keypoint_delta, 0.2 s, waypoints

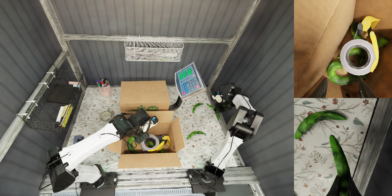R 548 808 560, -9 94 32, 95 -1 31, 13. L 0 688 312, 31 90 29, 52 10 -85, 51. Camera 897, 2 77 63, 100 -3 0

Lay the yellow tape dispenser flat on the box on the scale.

R500503500512500504487500496 L513508504512495502513490512
